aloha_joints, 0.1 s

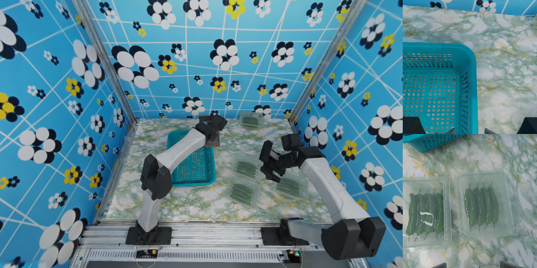R joints 4 71 65 -64 -21 -57, 243 -260 158, 29 39 -88, 89 -43 11, 73. L joints -41 117 112 -55 -22 -38, 390 21 168, 61 -3 -79, 4 -100 6, 40. Camera -123 60 875, 64 1 -77, 0 -100 -1
[-0.710, 2.035, 1.956, -0.956, -0.386, -0.660, 0.54, 0.074, 1.236, 1.128, -1.111, -0.369, -1.002, 0.99]

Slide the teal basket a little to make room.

[-0.730, 2.108, 2.002, -1.028, -0.402, -0.696, 0.54, 0.094, 1.265, 1.080, -1.166, -0.381, -1.053, 1.00]
